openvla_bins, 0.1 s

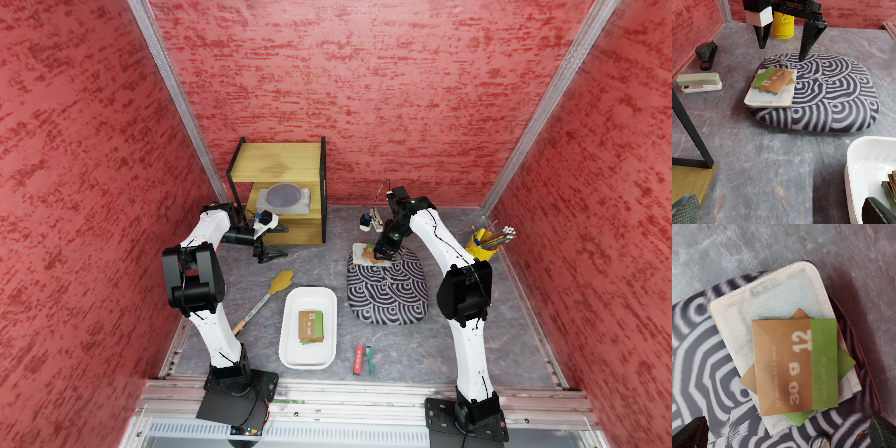R 156 76 921, -29 49 82, 43 -70 57, 86. L -162 56 847, 93 16 33, 9 76 -64, 87. Camera 883, -1 -65 -76

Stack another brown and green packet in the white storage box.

129 127 129 128 129 129 255 128 128 128 128 128 128 254
